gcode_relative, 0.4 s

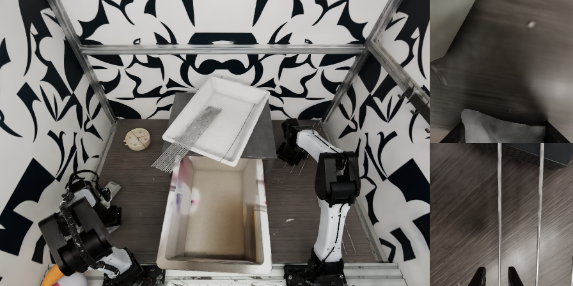R 451 -292 45, 15 -12 -98, -63 -78 0, 22. L 179 439 13, 0 0 -100, 21 -98 0, 71. Camera -106 48 903, 61 -1 -79, 0 -100 1

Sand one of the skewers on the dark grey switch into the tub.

T1 G91 G1 X0.2 Y0.2 Z-8.2 A0.1 B0.0 C-0.1 S20.7
T2 G91 G1 X-0.3 Y1.4 Z0.0 A-0.1 B-0.2 C0.3 S58.3
